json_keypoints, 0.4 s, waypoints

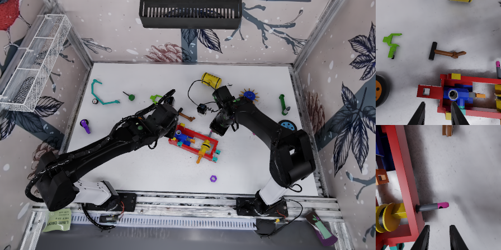R 308 -119 83, 14 22 -97, 86 -52 0, 25. L 289 75 159, 61 -19 -77, -30 -95 -1, 30. Camera -100 -22 908, 45 3 -89, 4 -100 -1
{"right": {"points": [291.2, -145.4, 198.7, 288.3, -107.1, 82.8, 326.9, -130.4, 82.9]}, "left": {"points": [215.9, 97.2, 251.5, 281.7, 51.2, 159.0, 296.6, 98.4, 159.4]}}

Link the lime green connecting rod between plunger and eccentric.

{"right": {"points": [293.4, -144.1, 202.2, 289.6, -105.6, 86.3, 329.0, -128.6, 86.3]}, "left": {"points": [375.2, 170.0, 202.2, 399.4, 130.8, 88.5, 416.6, 177.9, 87.1]}}
